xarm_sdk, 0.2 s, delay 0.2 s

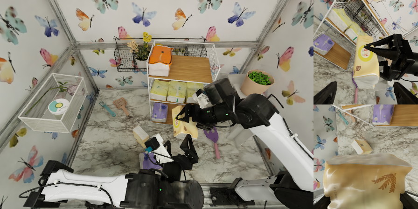R 236 -60 334, 28 58 -76, 3 -80 -60, 81. L 140 -13 348, 94 -30 -15, -9 -67 74, 88. Camera -51 62 797, 63 0 -78, -1 -100 0
right.set_servo_cartesian([236.0, -60.0, 333.5, -141.8, -14.0, -8.7])
right.set_gripper_position(770)
left.set_servo_cartesian([140.0, -13.4, 348.0, 101.6, -40.8, 64.9])
left.set_gripper_position(841)

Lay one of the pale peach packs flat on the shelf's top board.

right.set_servo_cartesian([235.7, -51.9, 347.0, -137.3, -13.7, -10.7])
right.set_gripper_position(571)
left.set_servo_cartesian([131.8, -22.0, 343.9, 98.8, -41.2, 68.8])
left.set_gripper_position(848)
